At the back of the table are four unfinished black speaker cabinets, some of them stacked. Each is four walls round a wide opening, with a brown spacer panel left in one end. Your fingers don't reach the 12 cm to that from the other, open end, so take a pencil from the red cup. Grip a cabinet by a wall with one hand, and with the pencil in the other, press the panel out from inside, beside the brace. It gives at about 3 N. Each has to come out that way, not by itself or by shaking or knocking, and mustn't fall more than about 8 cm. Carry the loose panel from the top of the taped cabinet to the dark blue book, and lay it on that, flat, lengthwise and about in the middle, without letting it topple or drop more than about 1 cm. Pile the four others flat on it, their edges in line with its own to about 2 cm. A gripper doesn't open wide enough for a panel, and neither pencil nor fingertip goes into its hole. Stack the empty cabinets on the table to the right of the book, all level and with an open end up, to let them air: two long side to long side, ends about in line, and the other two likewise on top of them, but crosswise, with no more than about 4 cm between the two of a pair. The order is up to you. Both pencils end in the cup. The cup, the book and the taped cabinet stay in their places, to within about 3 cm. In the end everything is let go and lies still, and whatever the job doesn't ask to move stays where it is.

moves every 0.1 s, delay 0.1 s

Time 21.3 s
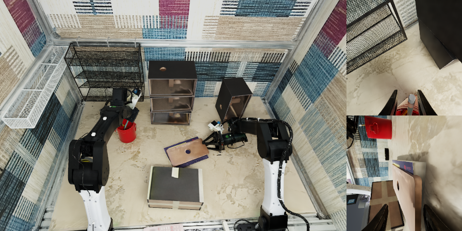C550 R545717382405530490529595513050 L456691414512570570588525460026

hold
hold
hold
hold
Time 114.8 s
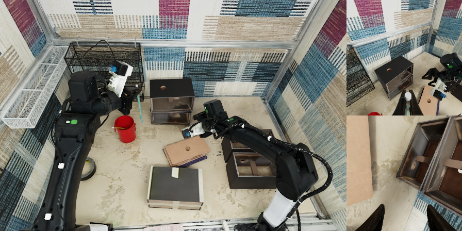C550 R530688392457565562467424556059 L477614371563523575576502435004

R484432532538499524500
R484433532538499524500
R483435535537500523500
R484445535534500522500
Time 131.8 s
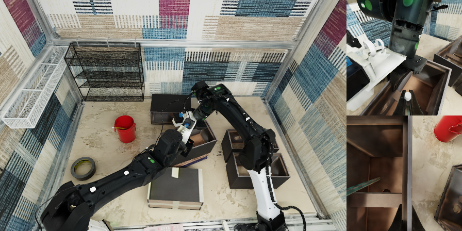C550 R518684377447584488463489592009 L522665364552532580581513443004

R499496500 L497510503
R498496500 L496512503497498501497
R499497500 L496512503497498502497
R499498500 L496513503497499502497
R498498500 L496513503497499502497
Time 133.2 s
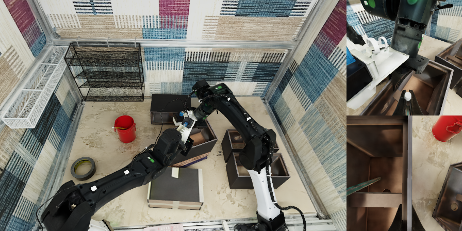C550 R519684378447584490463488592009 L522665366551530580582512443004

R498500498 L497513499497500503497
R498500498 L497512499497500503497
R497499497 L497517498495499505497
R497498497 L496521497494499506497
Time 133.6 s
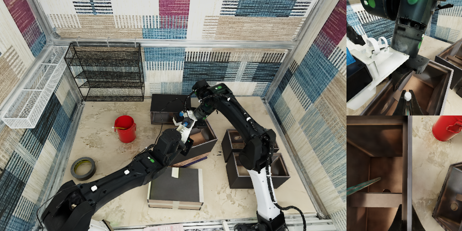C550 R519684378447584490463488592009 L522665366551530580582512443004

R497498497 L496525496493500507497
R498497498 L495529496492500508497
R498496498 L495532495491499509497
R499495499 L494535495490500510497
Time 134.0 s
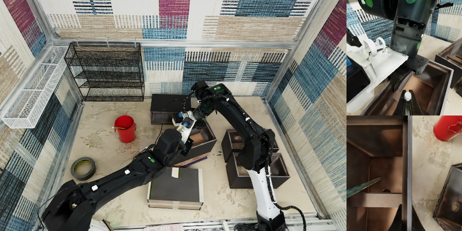C550 R518685378448585489462488592009 L522666366551531580582512443004

R499494498 L494537494490500510497
R499493498 L493538494490500510497
R500493498 L493540493489500511497
R499493498 L492543492488500512497
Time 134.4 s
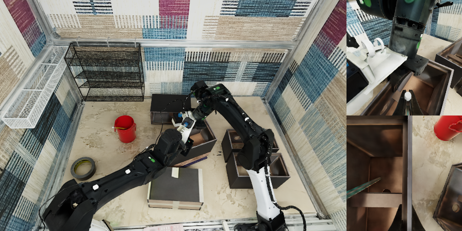C550 R518685378448585489462489592009 L522666366551531580582512443004

R499493498 L492546492487500513497
R499493498 L491548491487500513497
R498494498 L491548491487500513497
R498494498 L490549491487500514497
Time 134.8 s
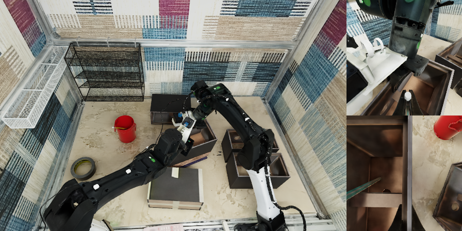C550 R518685378449585490463488592009 L523666366551531580582512443004

R497494498499500503492 L490549491486499514497
R497495498499500503492 L490549490486500514497
R497495497499500503492 L490549490486500514497
R497495497499499503492 L490549490486500514497
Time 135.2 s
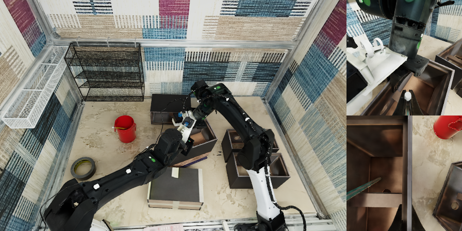C550 R518684378449586490463489592009 L523666366551530580582512443004

R497496497499499503492 L490549490486499514497
R497496497499499503492 L490550490486499514497
R497491497499499503492 L490549490486500514497
R496488497499499503492 L490549490486500514497
R497484498499499504492 L489550490486500514497
R497485498498499505492 L488554489485499515497
R495491497497498506492 L488559488484500516497
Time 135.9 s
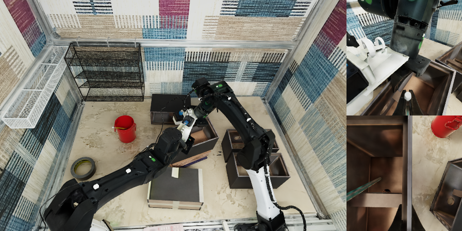C550 R520679379450586493464486592009 L523666367551530580582511443004

R493499497497498505492 L489552489486500515497
R494510498495498502491 L492530492492500510497
R494511498495498502491 L492530491492500511497
R494511498495498502491 L492530491492500511497
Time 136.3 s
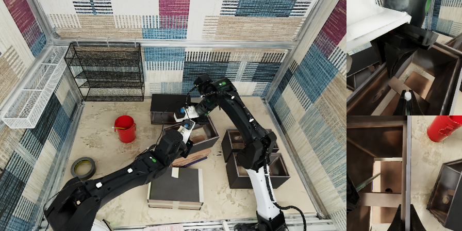C550 R520676379448585494464484592010 L522671366550535579582510443004

R494511498495498502491 L492530491492501511497
R494511498495498502491 L492530491492501511497
R494510498495498502491 L492530491492501511497
R494509498496498503491 L492529491492500511497
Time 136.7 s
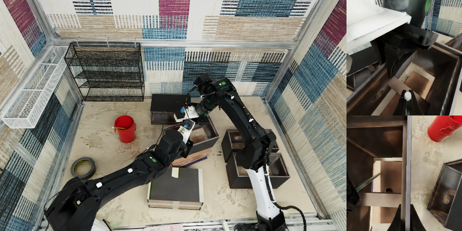C550 R520677378448585493464485592010 L522671366550536579582510443004

R494508498496499503491 L492529491492500511497
R495506499497499503491 L492529491492500511497
R496505500498499502491 L492529491492501511497
R496504501 L492529491492501511497
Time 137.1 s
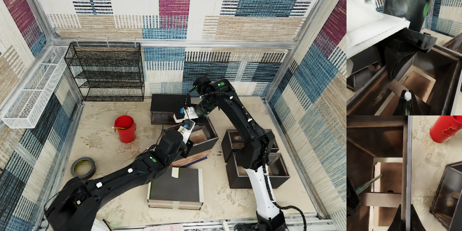C550 R519678378448585491463487592010 L522671366550536579582510443004

R496503501 L492529491492501511497
R497503500 L492529491492500511497
R498502500 L492529492492500511497
L492528491492500511497
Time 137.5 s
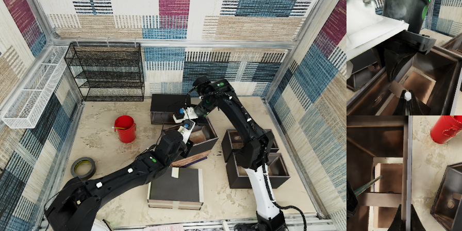C550 R518679378447584489463488592010 L522671366550536579582511443004

L492528491492501511497
L492528491492501511497
R500501500 L493524492493501510497
R500502500 L493519492495500509497
R500504500 L495506494498500505497
R502503500 L497492496501500502497
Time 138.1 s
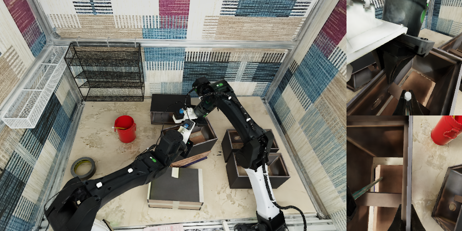C550 R518680377446583488463490592009 L522671366550536579582511443004

R503501500 L498478495504501499497
R503495501503500499492 L499463495507501497497
R504490500504500499492 L499456495508501496497
R504487500504500500492 L498442492509501495497
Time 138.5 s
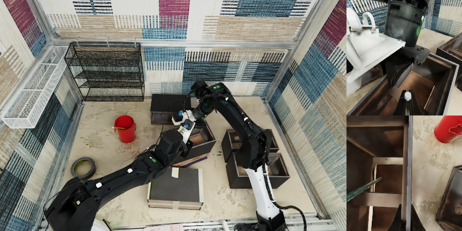C550 R517684378446583486463492592009 L522671366550537578582511443004

R504487500504500500492 L499428491510501494497
R504487500504500500492 L500428493511500493497
R504487500504500500492 L499417493513500491497
R504487500504500500492 L499427493513500492497
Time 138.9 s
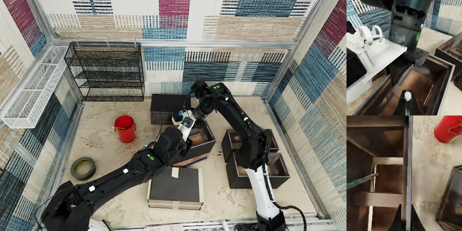C550 R517684378446583486463492592009 L521665364550538578581511443004

R504487500504500500492 L498421492513500492497
R504488500504500500492 L498429493513500492497
R504488500504500500492 L498420492514500491497
R503490500503500499492 L497428493513500491497
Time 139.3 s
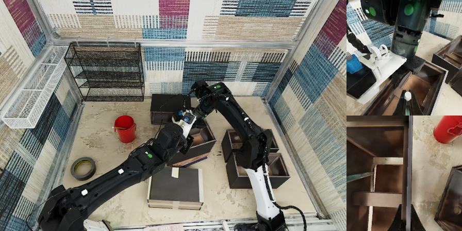C550 R517682377446583487463490592009 L521658363550537578581511442004

R503495500 L497420491514500490497
R502500501 L496428491513499491497
R502507502 L496432491513499491497
R502508502 L494425490513499491497
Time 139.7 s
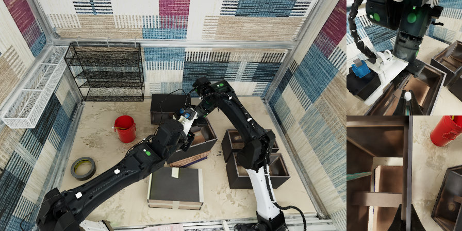C550 R518679377445583489463488592009 L521651362551535578581512442004

R501508503 L493416488514499490497
R501507502 L494418489514500490497
R500507502 L493415487514500490497
R499506501 L491429488513499491497
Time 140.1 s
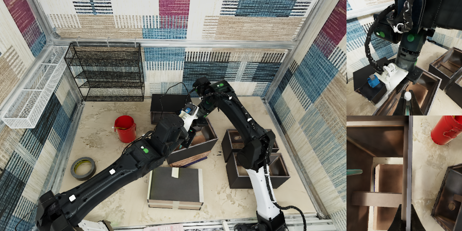C550 R518679377446584489463488592009 L521642361552533579581511442004

R499506501 L490423486513500491497
R499506501 L489418485513500491497
R499506500 L489423486513500491497
R500506500 L489421485513500490497
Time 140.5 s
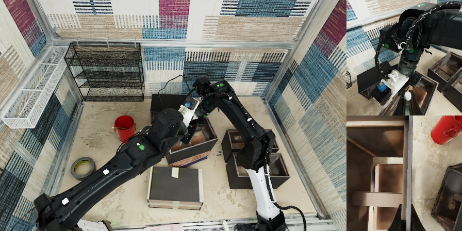C550 R519679377446584489463488592009 L521630359553528580581511442004

R500505500 L475436491510500492497
R499503500 L462439496509501492497
R499502501 L459444497509502492497
R501500501500501500492 L455447497508504491497
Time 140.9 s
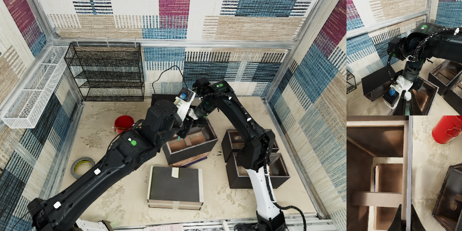C550 R519680377447584489463489592009 L512626362551530581583510444004

R502497501500502501492 L458448494509507491497
R503495500500503501492 L456449495509508491497
R504493500500504501492 L469450490510508491497
R507483499500507502492 L472451488511509492497
